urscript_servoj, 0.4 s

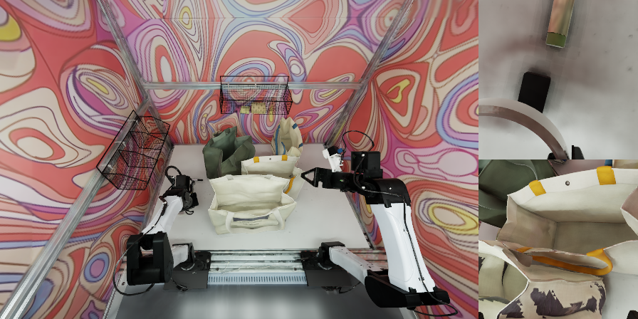R joints 3 60 83 -70 -31 11, 234 -209 349, 57 54 -62, 24 -83 -50, 92. L joints 3 70 41 -42 -4 -14, 249 327 76, 30 8 -95, 31 -95 2, 7. Camera -124 67 893, 63 1 -77, 0 -100 -1
servoj([0.0504, 1.0406, 1.4470, -1.2210, -0.5339, 0.1922]) # right
rq_move(0) # right
servoj([0.0473, 1.2271, 0.7074, -0.7324, -0.0729, -0.2406]) # left
rq_move(235) # left

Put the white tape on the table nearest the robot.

servoj([0.0330, 1.0099, 0.4672, -0.6982, -0.1021, -0.2762]) # left
rq_move(253) # left
